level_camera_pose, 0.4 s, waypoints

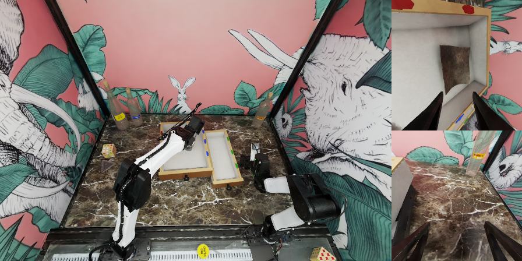R 348 803 504, 11 45 89, 99 -13 -5, 94. L -20 709 531, -9 80 60, 10 -59 80, 52. Camera 869, 4 77 64, 100 -5 0
R587701376511545589599487495094 L495677383491580560510441580052

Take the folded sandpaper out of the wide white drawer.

L494679382489581557511444582051
